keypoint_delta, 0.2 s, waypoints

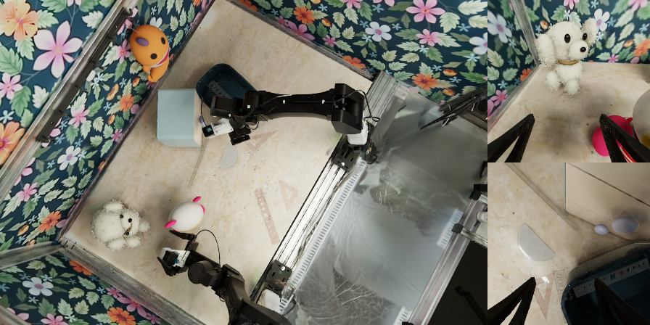R -51 994 218, -31 95 -9, -37 -3 93, 83. L -258 987 -179, -88 29 38, 40 3 91, 92. Camera 1088, 0 99 10, 100 0 0

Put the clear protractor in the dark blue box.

R494509476538499487487504469 L500500500
